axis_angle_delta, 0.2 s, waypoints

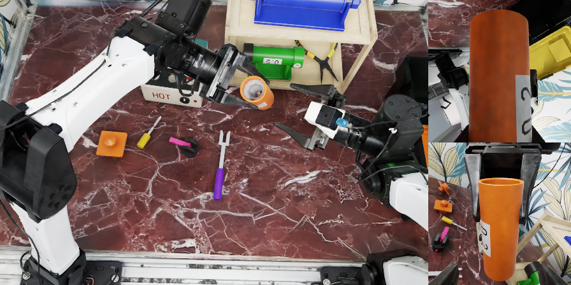R 295 -116 216, 44 90 -8, 81 -36 46, 70. L 309 -53 243, -23 -89 -40, 79 -41 46, 46. Camera -49 19 822, 41 0 -91, 2 -100 1

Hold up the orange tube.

right position: 0.0 0.0 0.0; rotation: -0.40 -0.70 0.59 0.1; gripper: 7.0
left rotation: -0.49 -0.87 -0.05 0.1; gripper: 0.0
